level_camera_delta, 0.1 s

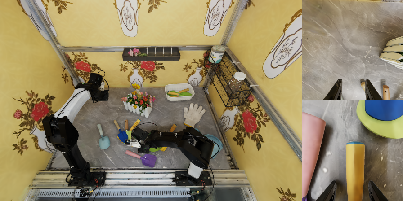R -79 843 312, -30 93 20, 7 -19 98, 53. L -338 668 588, -3 88 48, 100 0 6, 35. Camera 862, -1 77 64, 100 2 0

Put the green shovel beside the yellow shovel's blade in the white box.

R500500500500500499501 L500500500500500500502
